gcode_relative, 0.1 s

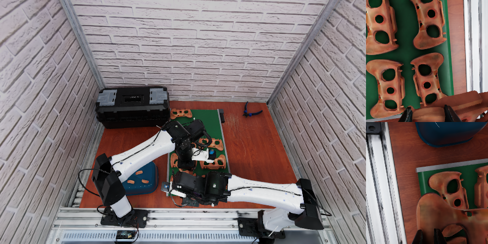R 90 54 166, 21 35 -91, 98 -6 21, 12. L 190 28 198, -8 -30 -95, -100 2 7, 30. Camera -110 72 900, 60 1 -80, 6 -100 4

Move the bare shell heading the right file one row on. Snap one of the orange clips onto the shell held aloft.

T1 G91 G1 X-2.0 Y4.7 Z0.6 A0.9 B0.3 C0.8 S0.0
T2 G91 G1 X0.2 Y-3.3 Z1.0 A-1.0 B-1.7 C0.2 S0.0
